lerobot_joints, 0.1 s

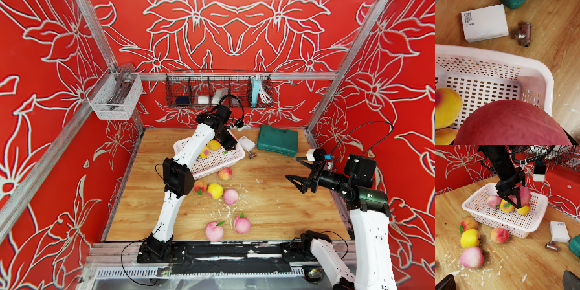R joints -14 46 60 -54 -59 -35, 212 -210 327, 60 74 -31, 78 -63 0, 88. L joints -30 133 141 -71 11 26, 452 5 193, 29 -40 -87, -84 -54 -3, 68. Camera -132 74 869, 65 -1 -76, -1 -100 0
{"right_j1.pos": -14.0, "right_j2.pos": 46.2, "right_j3.pos": 60.2, "right_j4.pos": -53.7, "right_j5.pos": -59.5, "right_j6.pos": -34.8, "right_grip.pos": 89, "left_j1.pos": -30.5, "left_j2.pos": 132.9, "left_j3.pos": 140.8, "left_j4.pos": -71.0, "left_j5.pos": 10.8, "left_j6.pos": 26.0, "left_grip.pos": 69}

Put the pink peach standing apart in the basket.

{"right_j1.pos": -14.0, "right_j2.pos": 46.2, "right_j3.pos": 60.2, "right_j4.pos": -53.7, "right_j5.pos": -59.5, "right_j6.pos": -34.8, "right_grip.pos": 89, "left_j1.pos": -25.7, "left_j2.pos": 138.2, "left_j3.pos": 136.7, "left_j4.pos": -64.6, "left_j5.pos": 16.7, "left_j6.pos": 37.0, "left_grip.pos": 27}
